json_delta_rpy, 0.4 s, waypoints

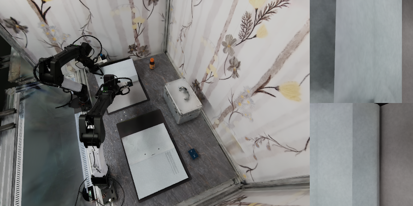R 275 236 133, 44 66 -61, -1 -67 -74, 23. L 181 397 120, 47 -28 -84, 1 -95 32, 27. Camera 229 -466 1012, 20 46 -86, 92 -40 0

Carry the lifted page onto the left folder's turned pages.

{"right": {"position": {"x": -38.9, "y": 28.9, "z": -51.6}, "rotation": {"roll": -7.4, "pitch": 5.0, "yaw": 1.6}, "grip": 0.08}, "left": {"position": {"x": 13.9, "y": 85.9, "z": -30.4}, "rotation": {"roll": 23.8, "pitch": -3.6, "yaw": -2.5}, "grip": 0.62}}
